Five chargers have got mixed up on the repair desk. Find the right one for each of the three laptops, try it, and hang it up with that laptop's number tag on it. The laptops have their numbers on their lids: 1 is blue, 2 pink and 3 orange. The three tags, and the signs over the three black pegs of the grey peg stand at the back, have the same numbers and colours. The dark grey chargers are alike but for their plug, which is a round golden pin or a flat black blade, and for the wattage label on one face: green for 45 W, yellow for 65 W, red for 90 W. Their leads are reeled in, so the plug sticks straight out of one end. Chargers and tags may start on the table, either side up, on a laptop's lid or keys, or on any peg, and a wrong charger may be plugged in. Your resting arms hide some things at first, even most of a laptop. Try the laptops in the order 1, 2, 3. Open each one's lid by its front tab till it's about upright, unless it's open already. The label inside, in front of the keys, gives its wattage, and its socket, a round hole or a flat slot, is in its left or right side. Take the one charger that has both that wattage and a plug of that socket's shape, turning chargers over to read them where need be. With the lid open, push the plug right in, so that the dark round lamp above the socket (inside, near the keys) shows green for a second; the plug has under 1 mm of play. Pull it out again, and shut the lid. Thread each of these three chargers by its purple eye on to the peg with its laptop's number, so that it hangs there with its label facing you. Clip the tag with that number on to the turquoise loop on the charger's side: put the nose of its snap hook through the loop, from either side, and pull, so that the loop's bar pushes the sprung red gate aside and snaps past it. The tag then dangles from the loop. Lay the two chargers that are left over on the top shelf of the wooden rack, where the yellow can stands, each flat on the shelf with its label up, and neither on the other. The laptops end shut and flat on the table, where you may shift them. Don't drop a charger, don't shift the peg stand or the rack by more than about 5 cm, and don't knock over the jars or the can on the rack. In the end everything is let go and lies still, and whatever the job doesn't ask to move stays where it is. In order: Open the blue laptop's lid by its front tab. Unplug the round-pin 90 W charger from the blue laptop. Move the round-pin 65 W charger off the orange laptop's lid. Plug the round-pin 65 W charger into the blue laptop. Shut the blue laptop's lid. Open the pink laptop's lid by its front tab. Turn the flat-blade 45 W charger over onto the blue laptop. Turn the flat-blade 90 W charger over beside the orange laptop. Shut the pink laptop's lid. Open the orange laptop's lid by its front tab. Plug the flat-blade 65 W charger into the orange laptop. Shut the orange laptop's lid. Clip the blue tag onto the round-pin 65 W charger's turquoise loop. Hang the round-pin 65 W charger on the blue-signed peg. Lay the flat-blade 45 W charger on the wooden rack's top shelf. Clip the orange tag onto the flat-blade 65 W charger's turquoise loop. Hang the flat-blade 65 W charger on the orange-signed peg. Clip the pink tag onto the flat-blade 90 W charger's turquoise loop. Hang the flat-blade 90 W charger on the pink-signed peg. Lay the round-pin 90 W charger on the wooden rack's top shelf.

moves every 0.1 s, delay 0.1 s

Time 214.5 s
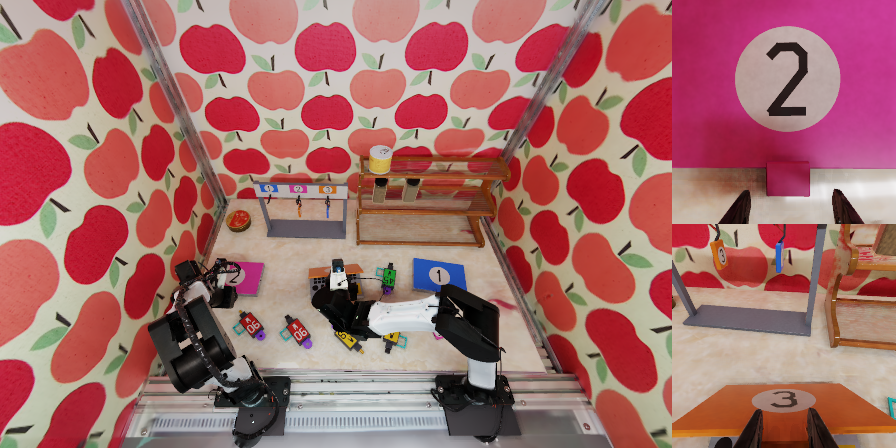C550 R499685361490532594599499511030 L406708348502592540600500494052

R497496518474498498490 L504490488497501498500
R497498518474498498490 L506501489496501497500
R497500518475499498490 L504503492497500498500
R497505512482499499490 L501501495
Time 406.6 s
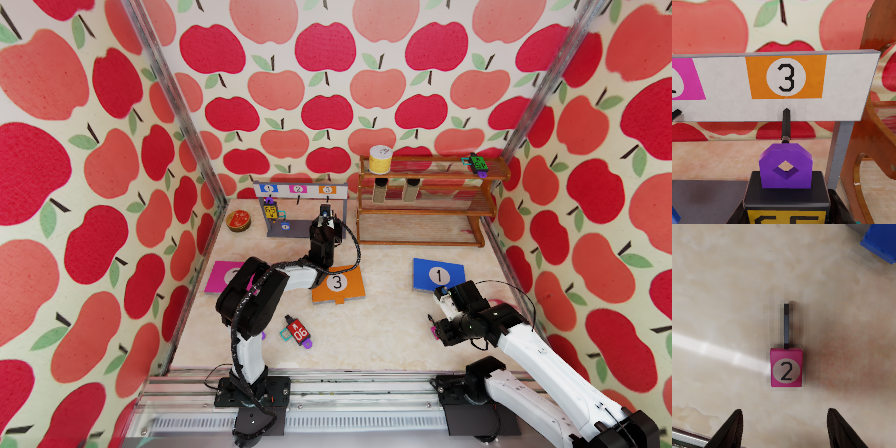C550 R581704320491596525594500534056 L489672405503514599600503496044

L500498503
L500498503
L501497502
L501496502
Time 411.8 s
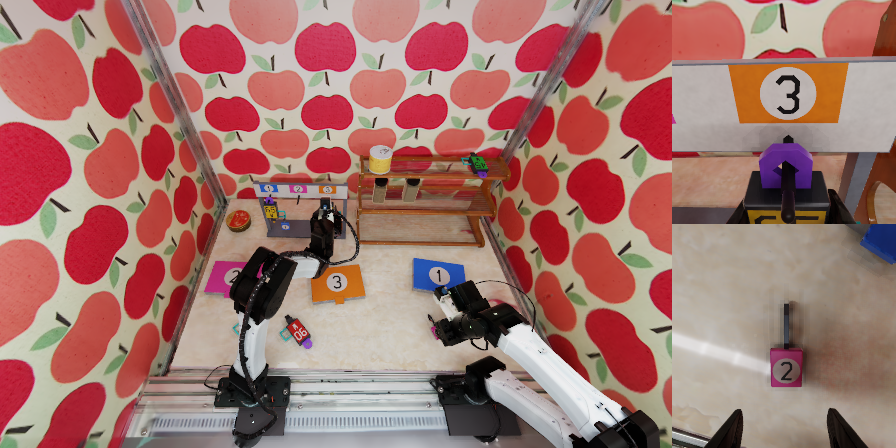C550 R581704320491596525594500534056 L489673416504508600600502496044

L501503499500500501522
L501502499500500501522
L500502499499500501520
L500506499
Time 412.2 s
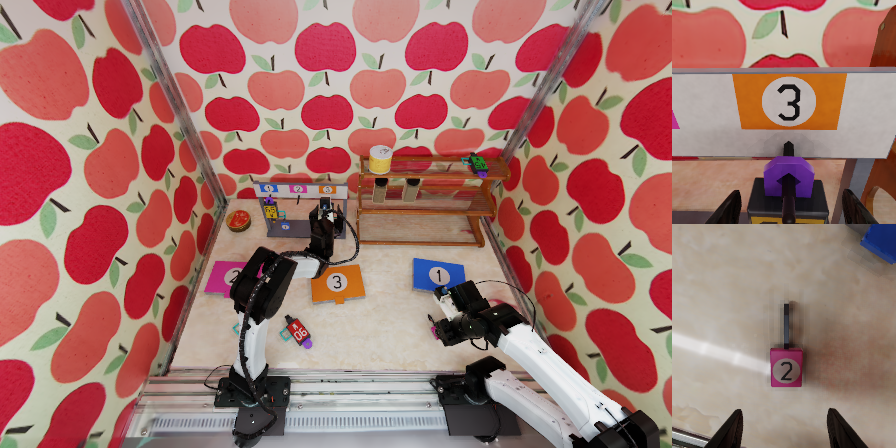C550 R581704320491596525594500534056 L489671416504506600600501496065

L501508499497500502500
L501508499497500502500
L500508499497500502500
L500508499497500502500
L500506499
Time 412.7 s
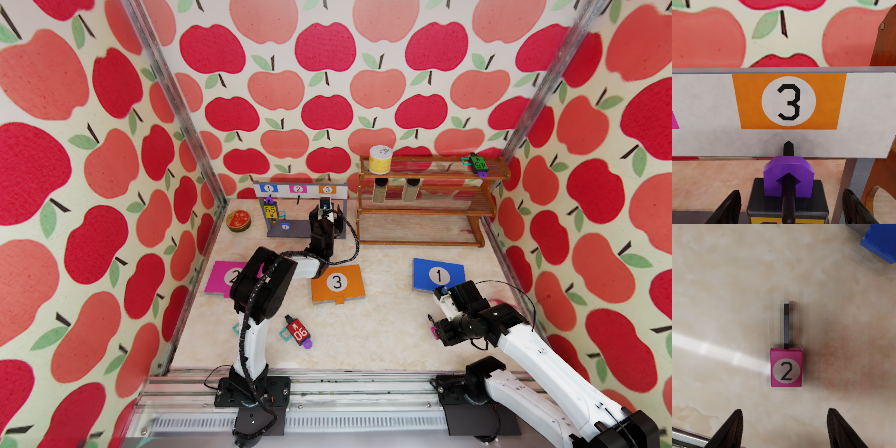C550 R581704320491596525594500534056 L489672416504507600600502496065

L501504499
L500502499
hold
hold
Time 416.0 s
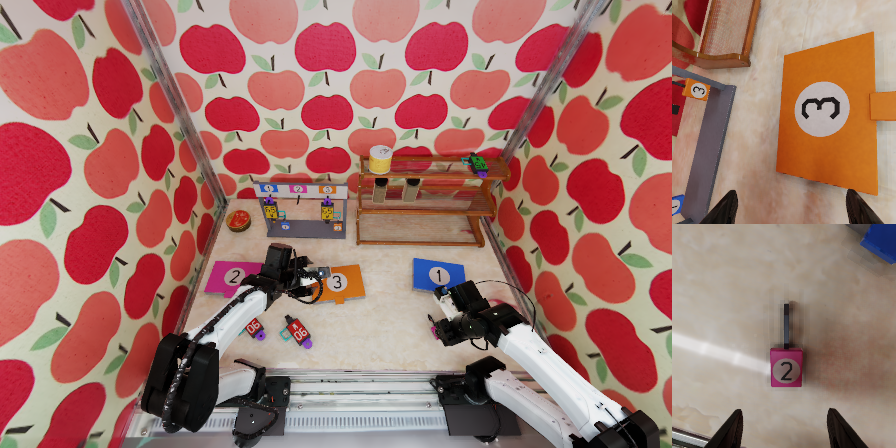C550 R581704320491596525594500534056 L479690358545576547509548413070

L495506464493522517500
L494506464493522517500
L494506465494522518500
L492506465494521518500
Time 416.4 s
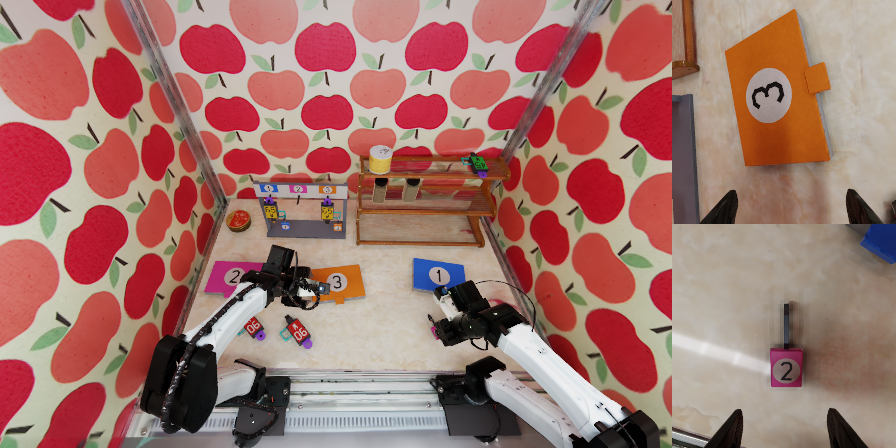C550 R581704320491596525594500534056 L478693350541585533486542410070

L491507465493521519500
L490508466493520519500
L489507467493520519500
L488509466493519520500
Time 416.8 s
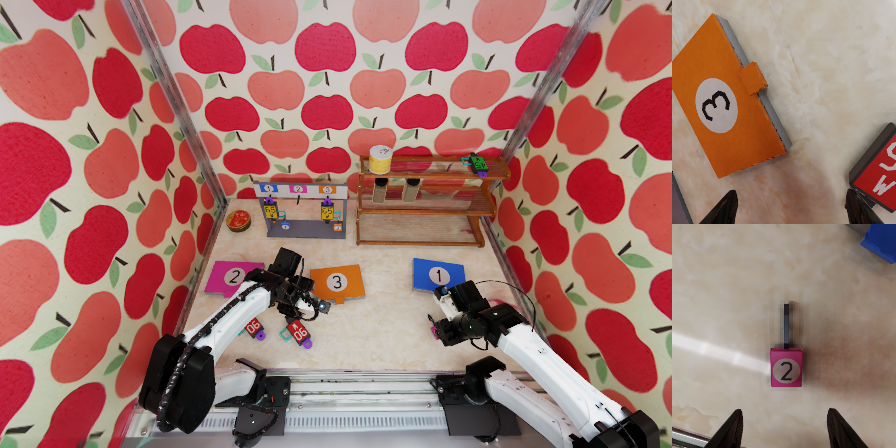C550 R581704320491596525594500534056 L477696339529594519457531415070

L487509466492519520500
L488509468492518519500
L489505476494513515500
L489503480495510513500
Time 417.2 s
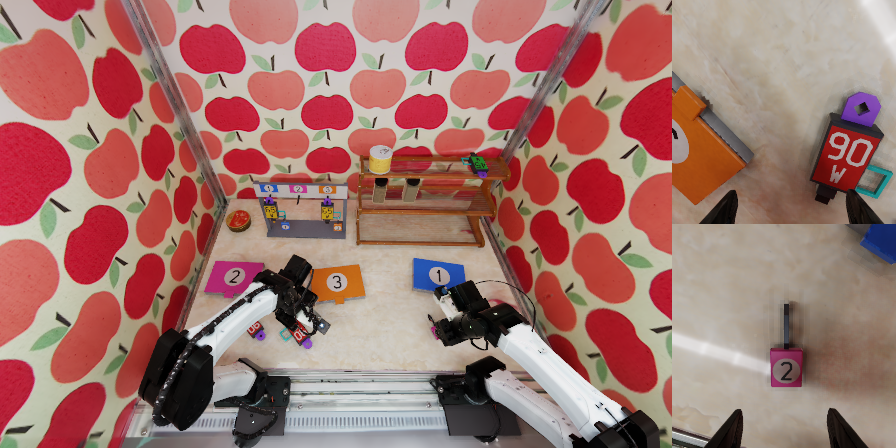C550 R581704320491596525594500534056 L476700330514599509437516424070

L490501482495509511500
L491502483495508510500
L492502484495507509500
L493501486496506508500
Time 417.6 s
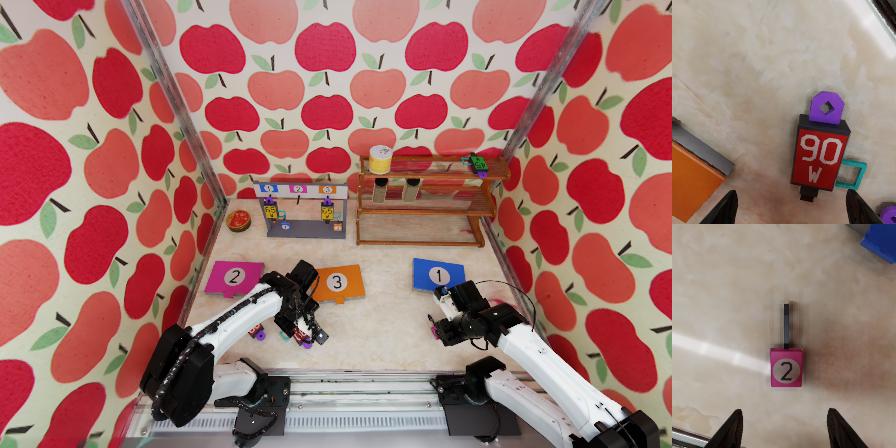C550 R581704320491596525594500534056 L475702327506600506430509429070

L493501485495505508500
L493501485495505508500
L492501484495505508500
L492500486495504507500
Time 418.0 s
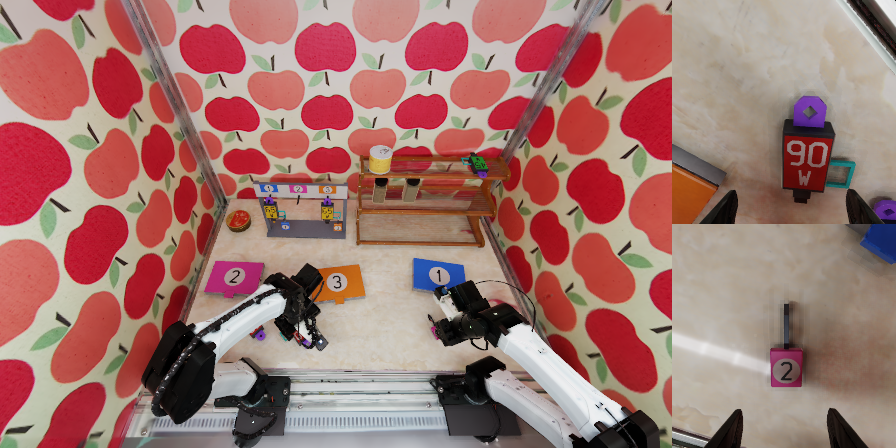C550 R581704320491596525594500534056 L474703324501600505426504433070

L493500489496502505500
L493499491496501504500
L494499492496500503500
L495499492496500503500
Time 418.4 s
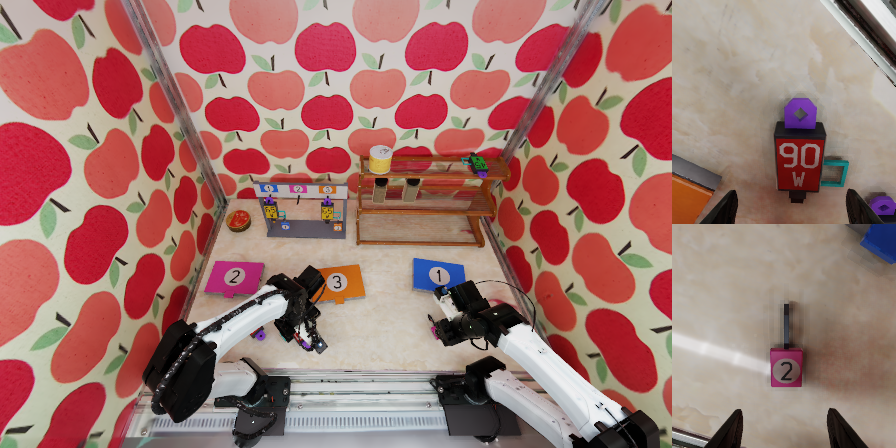C550 R581704320491596525594500534056 L474703323499600504424502435070

L495499492496500503500
L496498493497500502500
L498498496
L500498498
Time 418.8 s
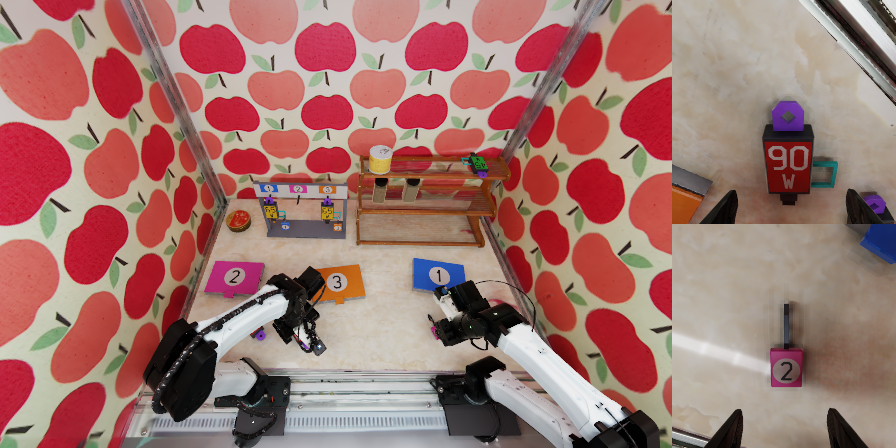C550 R581704320491596525594500534056 L472703321496600500424497435070

L501498500
L502498501
L502498502
L501499502
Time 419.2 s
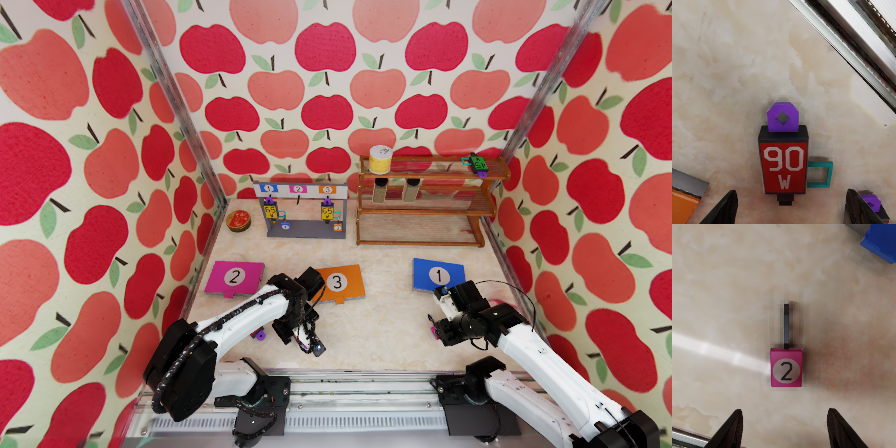C550 R581704320491596525594500534056 L472703321496600500424497436070

L501499501
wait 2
R500510502 L501509501
R500519504 L501518501
R500519503 L501518501
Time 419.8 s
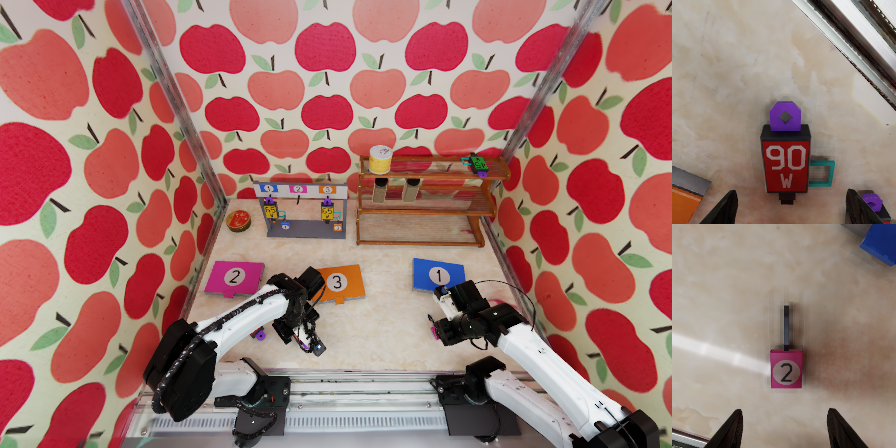C550 R581705321491596525594500534056 L473703322496600501424498435070

R500521502499500501500 L499523499
R499518505 L500523500
R499520505 L500524500
R498519503 L500522500
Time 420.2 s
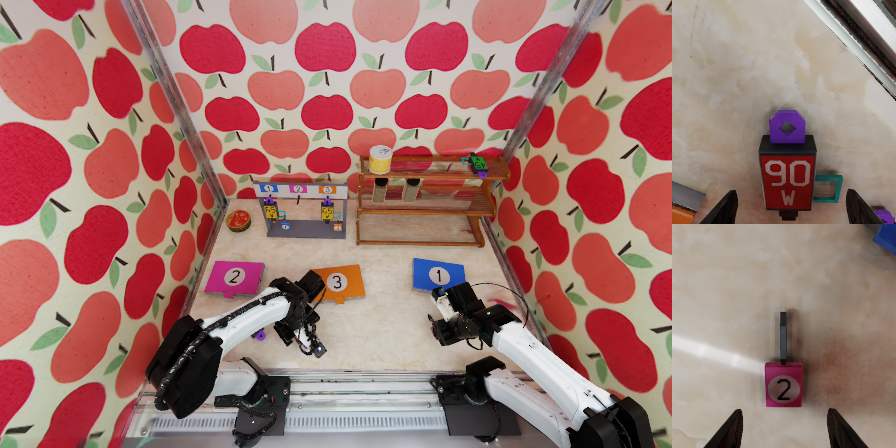C550 R581710322491597524594500534056 L473708321496600501424498435070

R498515503 L500519501
R498511502 L500516500
R498511501 L499515499
R498512500 L499516498
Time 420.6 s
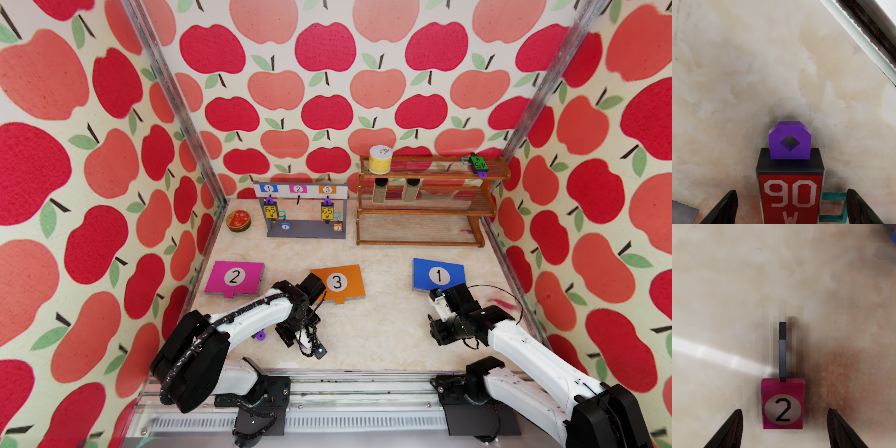C550 R580714324491596525594500534056 L473712322497600502424499435070

R499514499 L498517498
R499513498 L498516497
R499509498 L498512498
R499506497 L498509497
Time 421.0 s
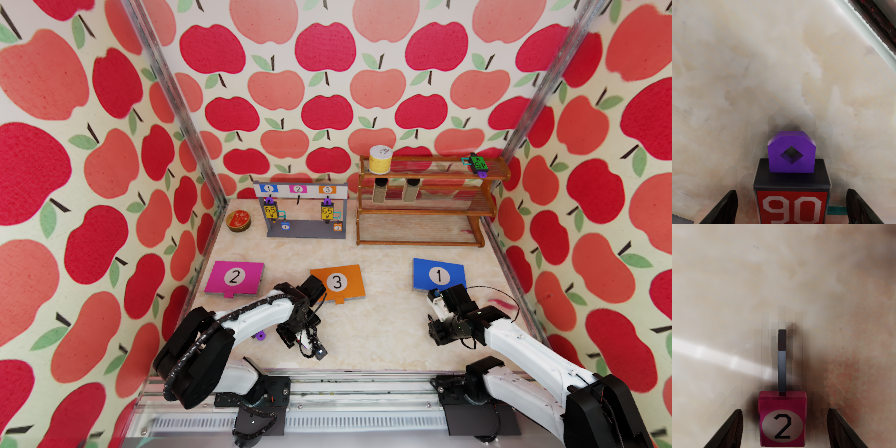C550 R580717324491597524594500534056 L473714322497600502424498435070

R499505497 L498508497
R500505496 L497508496
R500505495 L497508496
R500504495 L497507496
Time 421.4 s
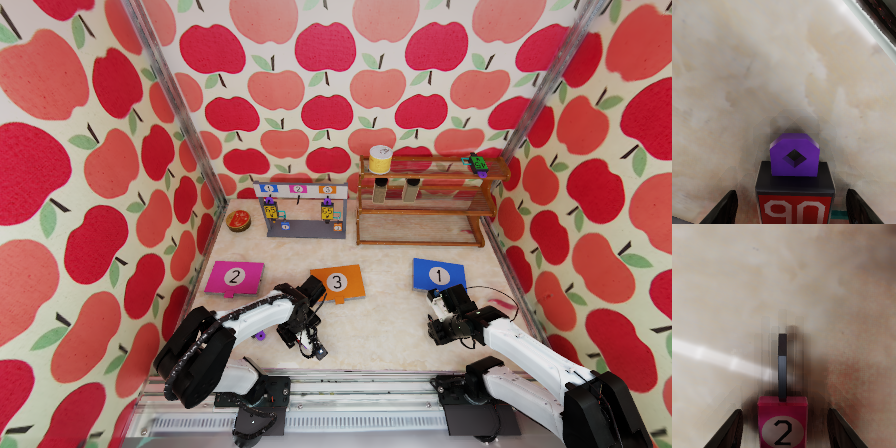C550 R580717325491597525594500534056 L473715322497600502424499435070

R500502497 L499504498
R500502497
R500502497
R500502497
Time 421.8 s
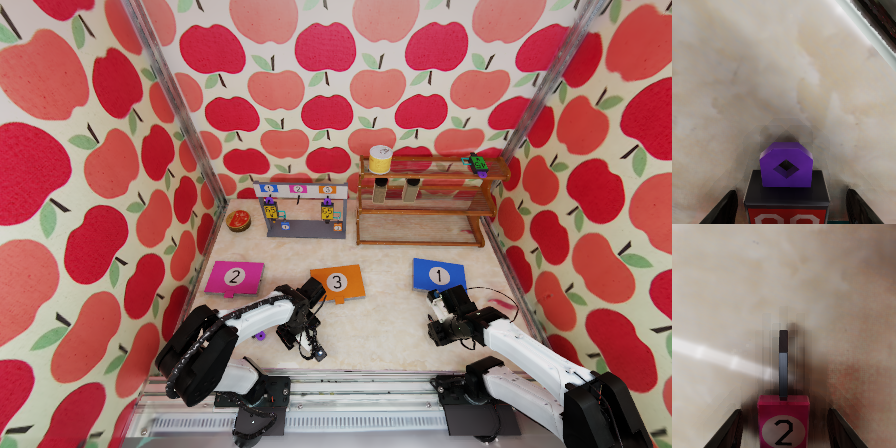C550 R580717324491597525594500534056 L473716322496600501424498435070

R500502497
R500502497
R500502497
R500502497
R500502498
R500501498
hold
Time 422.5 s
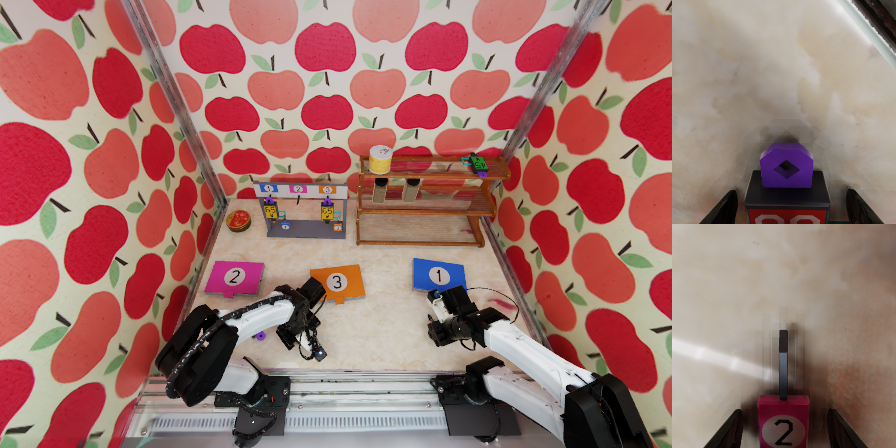C550 R580717324491596525594500534056 L473717322496600501424498435070

hold
R500500499499500500460 L500500500500500500460
R500500499499500500460 L500500500500500500460
R500500499499500500463 L500500500500500500460
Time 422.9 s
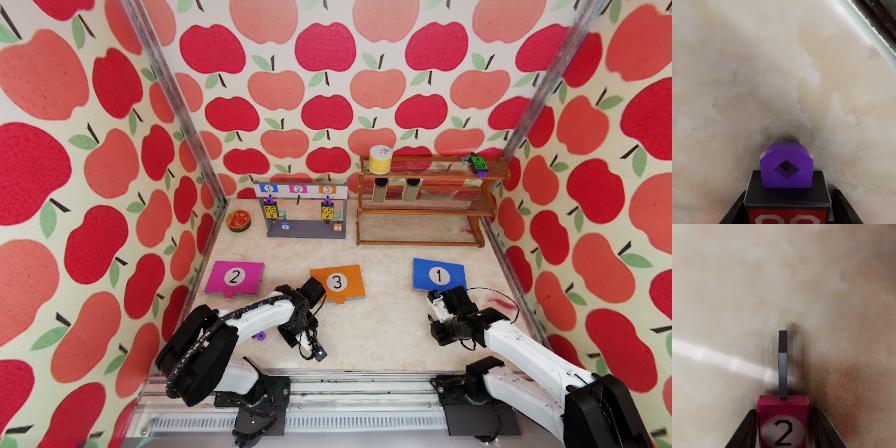C550 R580717324490596525594500534033 L473717322496600501424498435048

R500500499499500500472 L500500500500500500460
R500500499499500500472 L500500500500500500460
R500500499499500500472 L500500500500500500460
hold
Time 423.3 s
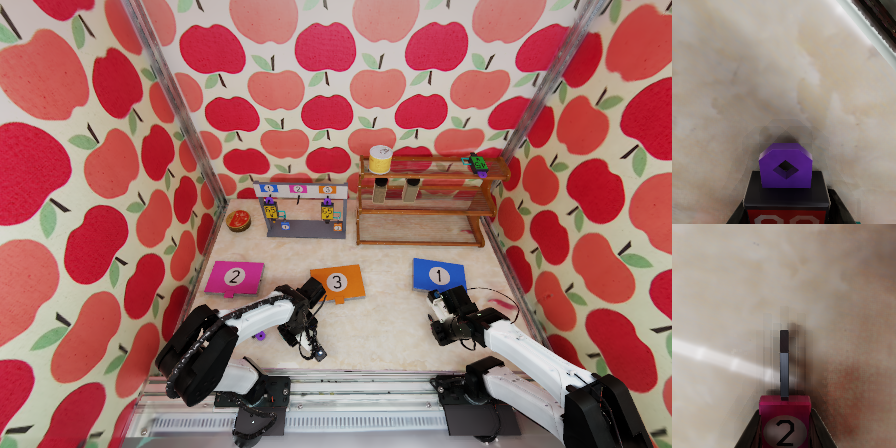C550 R580717324490596525594501534029 L473717321496600501424498435044

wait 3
R500490499 L500490500
R500480499 L500479500
R496465502501498502490 L501466501501497498490
R494454508504497503490 L504453505503494495490
R487453517511493509490 L508457509505489490490
R482460519513490513490 L509466509505483487490
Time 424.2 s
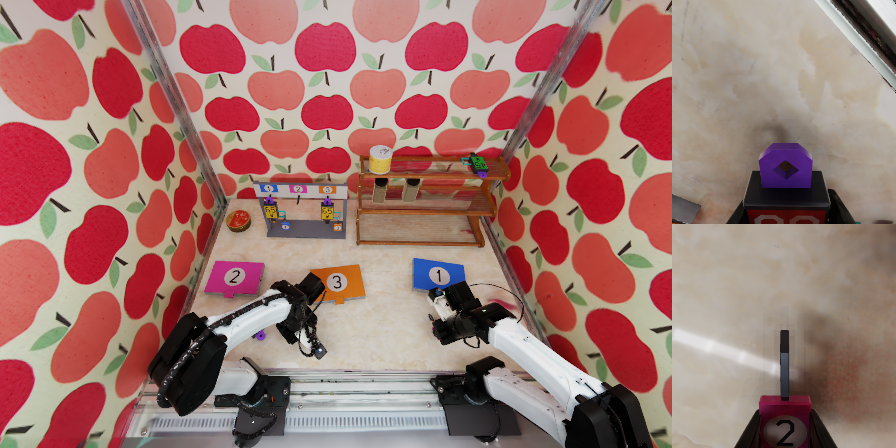C550 R578710323486596522593505536029 L473709322499600503425501434044

R479468519514487515490 L509475508504480485490
R474467522515484517490 L512477511504479483490
R471463528518483518490 L515476514505479481490
R469460532521483520490 L518476516506479480490
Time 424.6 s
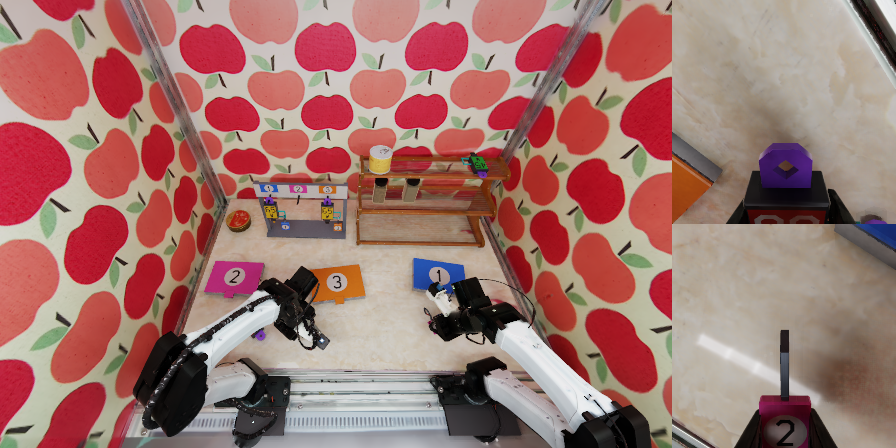C550 R573704325469591526588517545029 L475702324510599507438511422044

R468458533523482520490 L520476517507480478490
R468457533524483521490 L520476518507480478490
R467456533524482521490 L519476518506481477490
R467455534524483521490 L519476519506482477490
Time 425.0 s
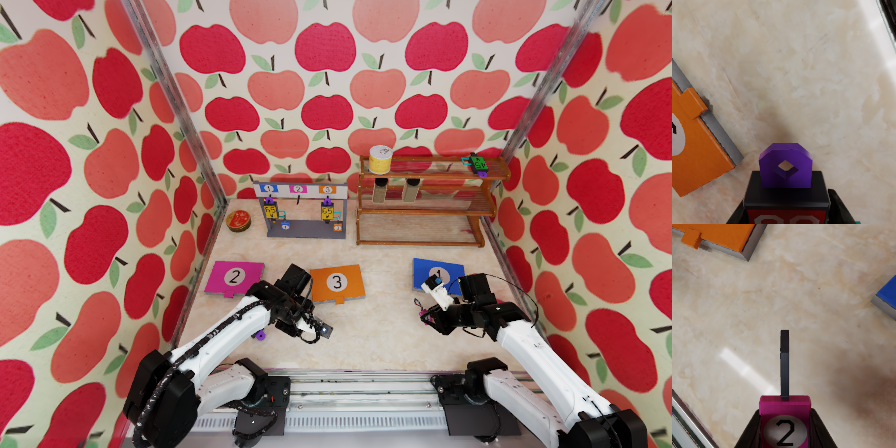C550 R564696330444577530574529561029 L478697327526595514459525412044

R468454533524483521490 L520474520507483476490
R468452533526483521490 L521473520507484476490
R469450533526484522490 L521471521507485476490
R469449533527484522490 L521470522507486475490
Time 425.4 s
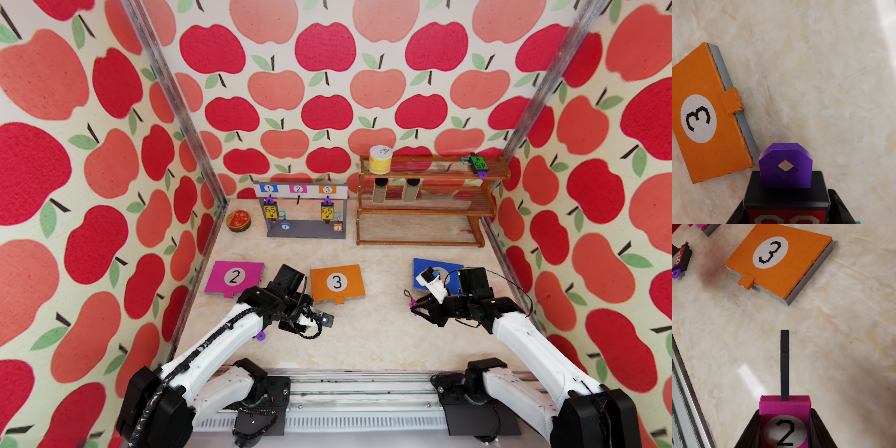C550 R556692335428564528559535572029 L481693329538590521476532408044

R469449531527484522490 L521469523507487475490
R469450530527484522490 L521468523507488474490
R469449528526484523490 L522466523508489474490
R469450526525484523490 L521465523508490474490
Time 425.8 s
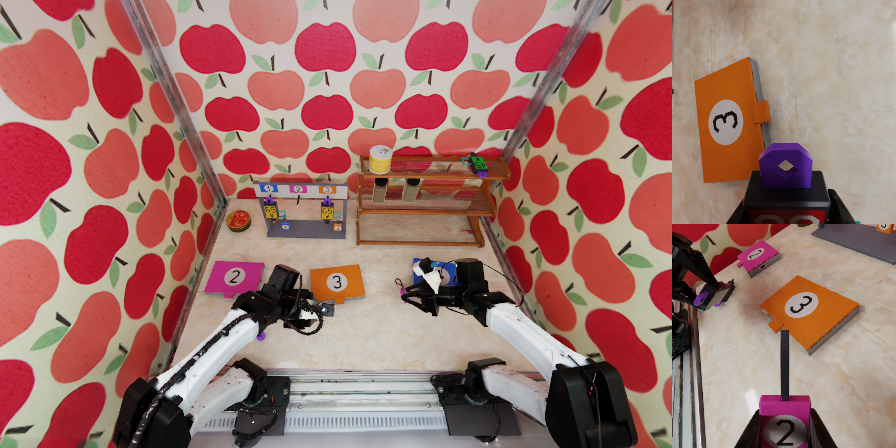C550 R548684341413543525541535584029 L484690332550582528494535407044

R469450524525484523490 L521463523508491474490
R470449523526484523490 L521461524509492474490
R471449522526485523490 L521460523509493474490
R471448520526485523490 L520458523509494474490
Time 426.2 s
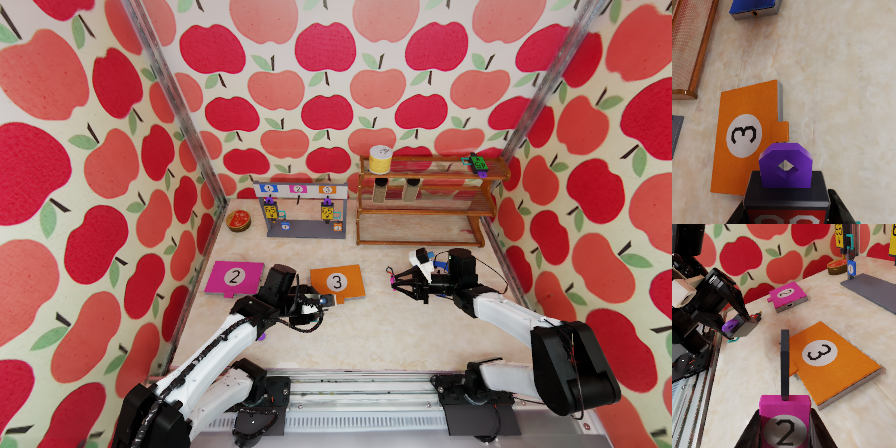C550 R539677347403520515521531593029 L488687335561571533509536407044

R469450516524488520490 L520457523509495474490
R467451513523491517490 L519455523510496474490
R470454511521495513490 L519455522509498474490
R475460510517499510490 L519455522509498474490
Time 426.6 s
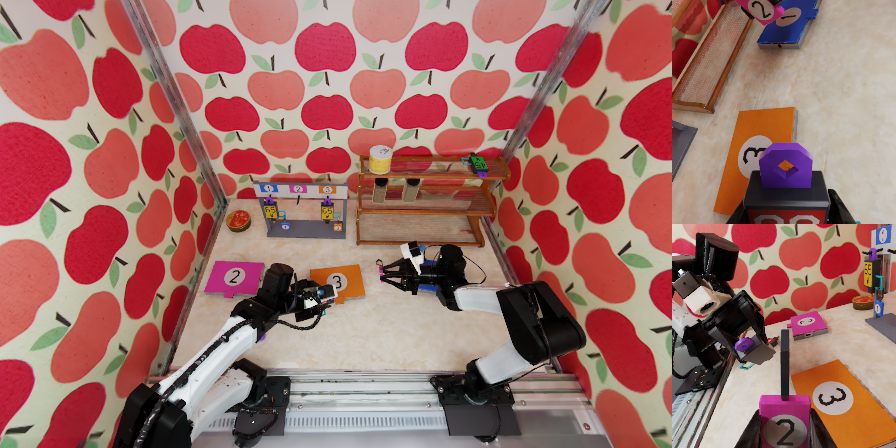C550 R530672350400503503504524597029 L492682339572559538521533408044

R485469509513502507490 L518455521509499475490
R491476510510504505490 L518455520510500475490
R495480512508505504490 L517453520510501476490
R496482512508505504490 L516452519510502476490
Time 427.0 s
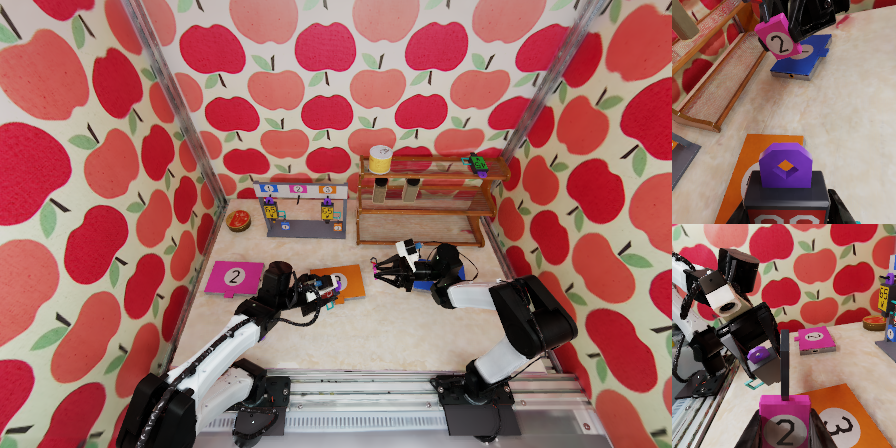C550 R526667349400499499498518598029 L496678343580546539529527408044

R495482512508505503490 L516451518511503477490
R495482512507505503490 L515450517511504477490
R496485510506504503490 L515451516511505478490
R498491506504503502490 L513451515511505479490
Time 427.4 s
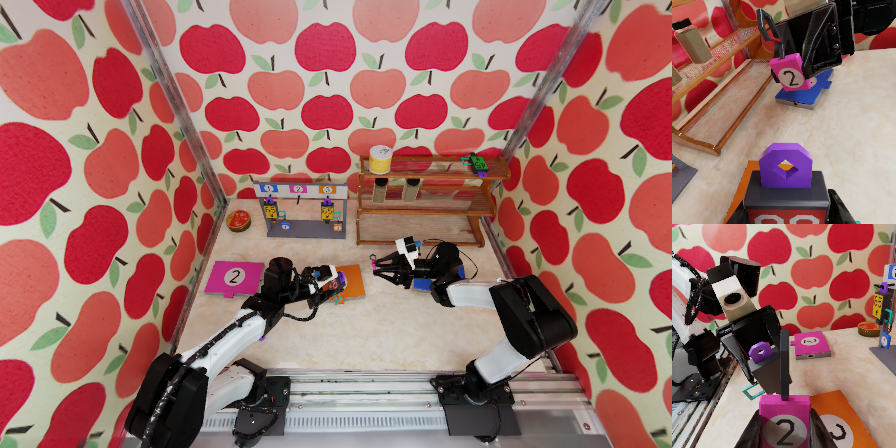C550 R525665351400497501500514599029 L501674347587532537531521407044

R500495503502502501490 L513450514511506479490
R500498501 L512448514512507480490
L512447514512507480490
L512444515513508481490
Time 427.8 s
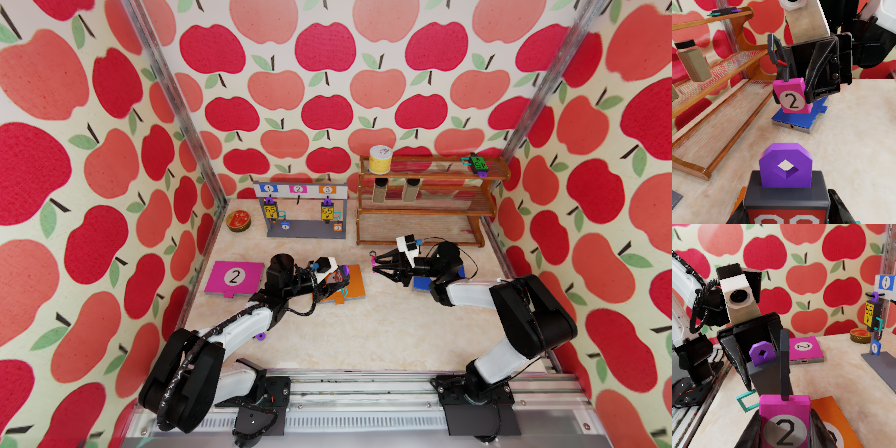C550 R525663352400496503503512599029 L505671350593521532529514405044

L512440515514508481490
L511439514515508482490
L511442512514509483490
L510445511514509484490
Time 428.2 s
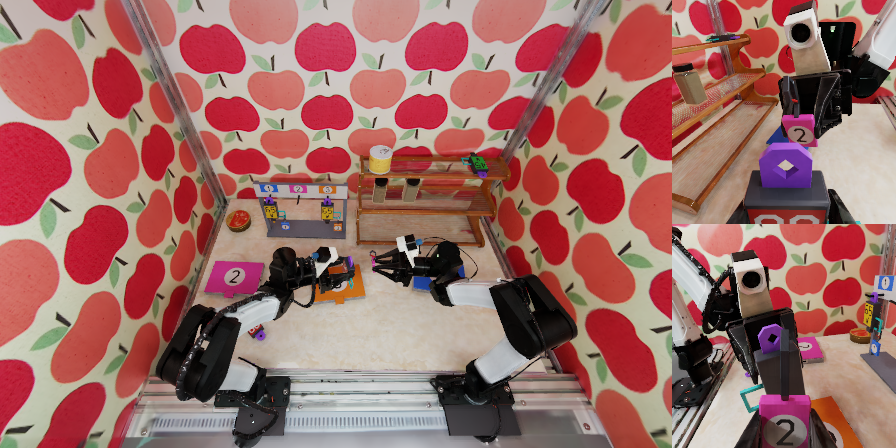C550 R525663353400496503503511599029 L509665354597509524523510403044

L510447511513510485490
L509449511513510486490
L509450509512510487490
L508453507512510489490
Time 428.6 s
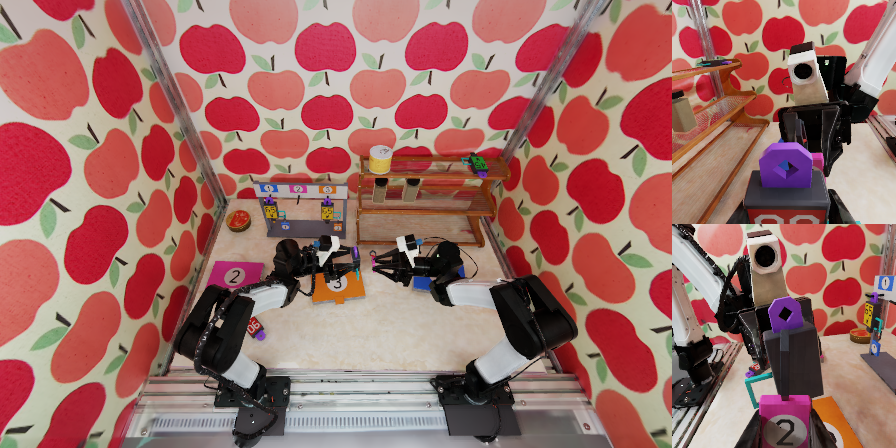C550 R525663352400496503503511599029 L514658358599498513513509401044

L505458504511507491490
L504462503511506492490
L503466503510505493490
L503468505510504493490
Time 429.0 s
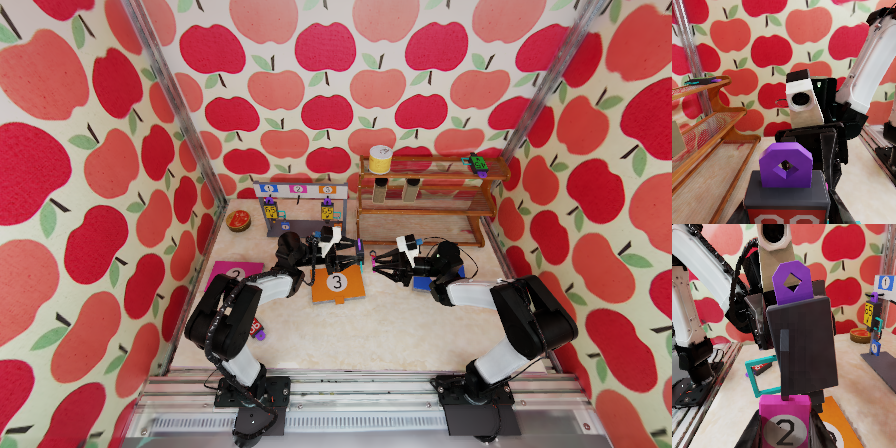C550 R525663352400496503503512599029 L516653359600494505505510401044

L503469505509504493490
L502471504509502494490
L502471504509502494490
L502471504509502494490
